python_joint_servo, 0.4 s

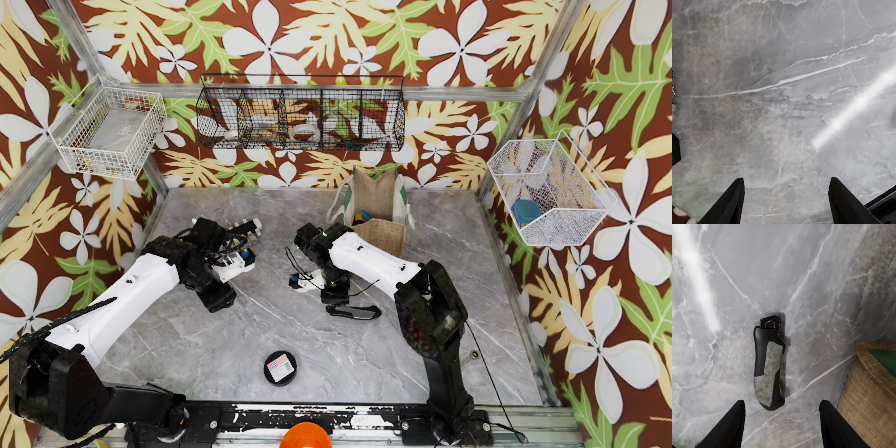R joints 42 115 93 -70 7 -45, 287 -64 89, 6 -12 -99, 100 -5 7, 51. L joints -18 80 65 -64 0 32, 259 222 138, 18 -5 -98, -76 -64 -10, 58. Camera -120 -56 886, 63 0 -78, 1 -100 0
right.servo_j([0.736, 1.999, 1.628, -1.215, 0.128, -0.782])
right.gripper.move(0.051)
left.servo_j([-0.314, 1.389, 1.133, -1.112, -0.002, 0.560])
left.gripper.move(0.058)

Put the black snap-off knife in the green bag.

right.servo_j([0.748, 2.052, 1.642, -1.253, 0.105, -0.810])
right.gripper.move(0.052)
